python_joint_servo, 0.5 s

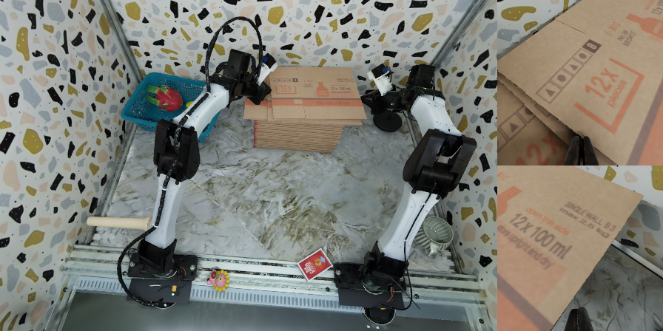R joints -12 127 110 -35 -42 -38, 562 -327 173, 61 54 -58, 65 -76 -2, 0. L joints -22 135 126 -30 24 16, 562 13 194, 52 -64 -57, -76 -64 3, 0. Camera -146 49 859, 52 2 -86, 5 -100 1
right.servo_j([-0.217, 2.210, 1.916, -0.613, -0.732, -0.670])
right.gripper.move(0.000)
left.servo_j([-0.385, 2.352, 2.191, -0.532, 0.418, 0.277])
left.gripper.move(0.000)

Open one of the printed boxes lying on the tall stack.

left.servo_j([-0.387, 2.350, 2.195, -0.541, 0.441, 0.284])
